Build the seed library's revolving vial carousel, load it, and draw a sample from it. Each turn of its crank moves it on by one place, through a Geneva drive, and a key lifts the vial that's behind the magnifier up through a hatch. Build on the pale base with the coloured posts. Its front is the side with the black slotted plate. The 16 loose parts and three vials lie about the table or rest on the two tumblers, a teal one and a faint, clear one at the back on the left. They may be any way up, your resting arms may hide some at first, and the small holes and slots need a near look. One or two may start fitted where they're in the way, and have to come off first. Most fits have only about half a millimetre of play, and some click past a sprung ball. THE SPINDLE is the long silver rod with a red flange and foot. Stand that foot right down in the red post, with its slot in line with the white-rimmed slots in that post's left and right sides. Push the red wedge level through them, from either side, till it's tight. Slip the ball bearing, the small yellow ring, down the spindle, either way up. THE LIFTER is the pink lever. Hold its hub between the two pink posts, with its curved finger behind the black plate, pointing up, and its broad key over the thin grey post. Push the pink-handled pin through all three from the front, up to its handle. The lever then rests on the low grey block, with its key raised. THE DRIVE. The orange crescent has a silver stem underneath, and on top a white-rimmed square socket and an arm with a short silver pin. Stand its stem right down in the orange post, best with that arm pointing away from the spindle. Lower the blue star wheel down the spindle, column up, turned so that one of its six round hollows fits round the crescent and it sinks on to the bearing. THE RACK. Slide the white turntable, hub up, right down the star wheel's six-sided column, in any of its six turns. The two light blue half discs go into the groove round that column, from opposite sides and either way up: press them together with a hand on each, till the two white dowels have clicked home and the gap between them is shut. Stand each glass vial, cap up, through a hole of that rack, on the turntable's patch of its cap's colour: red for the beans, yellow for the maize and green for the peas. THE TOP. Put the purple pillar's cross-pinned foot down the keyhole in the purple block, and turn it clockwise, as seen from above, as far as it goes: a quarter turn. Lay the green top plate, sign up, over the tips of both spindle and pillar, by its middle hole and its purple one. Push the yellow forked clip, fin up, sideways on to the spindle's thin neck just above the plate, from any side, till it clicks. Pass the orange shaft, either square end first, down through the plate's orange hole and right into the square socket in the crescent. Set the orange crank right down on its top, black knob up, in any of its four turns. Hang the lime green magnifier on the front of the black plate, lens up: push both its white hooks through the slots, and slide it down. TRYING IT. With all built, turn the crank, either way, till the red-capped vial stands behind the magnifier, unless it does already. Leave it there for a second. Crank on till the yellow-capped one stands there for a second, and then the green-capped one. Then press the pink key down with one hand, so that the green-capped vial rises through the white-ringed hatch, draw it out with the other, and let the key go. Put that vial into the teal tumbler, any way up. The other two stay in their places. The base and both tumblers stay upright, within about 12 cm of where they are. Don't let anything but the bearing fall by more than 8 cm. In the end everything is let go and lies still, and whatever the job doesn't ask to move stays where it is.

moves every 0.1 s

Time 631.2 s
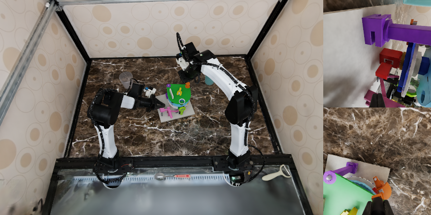C562 R526689396481593533589501547015 L500719371591542507541409507000

R503501501
R500500499
R499501499
hold
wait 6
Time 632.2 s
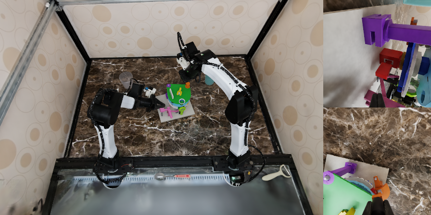C562 R526690396481593533588501547015 L500719371591542507541409507000

R500500499500500500520
R500500499500500500520
R500500500500500500513
hold
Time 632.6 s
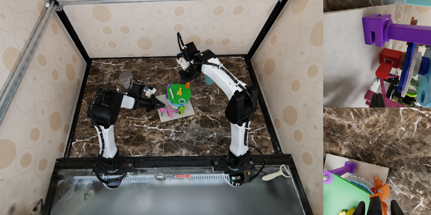C562 R526690396482593532588501547034 L500719371591542507541409507000

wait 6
R501490499502500501500 L491487499
R502482497504500502500 L482475498
R504471491502500501500 L482452497500500502500
R506459484500499499500 L488430497502501503500
